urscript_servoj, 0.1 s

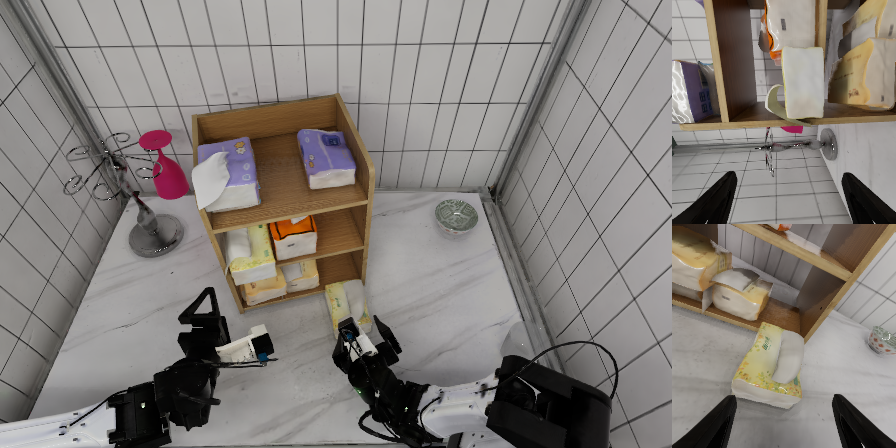R joints 61 77 9 41 47 -2, 241 -118 96, 93 19 -32, 30 -89 35, 81. L joints -68 48 18 18 -69 80, 227 155 228, 100 0 -8, -8 2 -100, 92. Camera -123 -68 882, 64 0 -76, -1 -100 -1
servoj([1.0669, 1.3387, 0.1651, 0.7091, 0.8119, -0.0355]) # right
rq_move(33) # right
servoj([-1.1880, 0.8422, 0.3210, 0.3168, -1.2011, 1.3965]) # left
rq_move(1) # left

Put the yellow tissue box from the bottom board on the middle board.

servoj([1.0947, 1.4054, 0.2131, 0.6009, 0.8570, 0.2775]) # right
rq_move(19) # right
rq_move(0) # left
